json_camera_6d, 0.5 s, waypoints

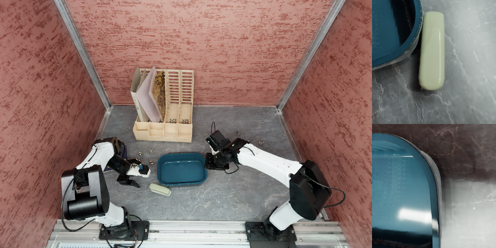R 112 198 861, -29 46 84, 96 15 25, 35. L -206 251 826, 54 64 55, -24 74 -63, 54. Camera 896, 0 -63 -78
{"right": {"position": [0.112, 0.198, 0.861], "rotation": [0.007, -0.878, 0.479, 0.957, 0.145, 0.253], "gripper": 0.035}, "left": {"position": [-0.206, 0.251, 0.826], "rotation": [0.807, -0.210, -0.553, -0.237, 0.742, -0.627], "gripper": 0.054}}

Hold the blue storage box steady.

{"right": {"position": [0.102, 0.204, 0.881], "rotation": [0.006, -0.878, 0.479, 0.956, 0.145, 0.255], "gripper": 0.036}, "left": {"position": [-0.181, 0.270, 0.864], "rotation": [0.804, -0.202, -0.560, -0.245, 0.745, -0.620], "gripper": 0.045}}
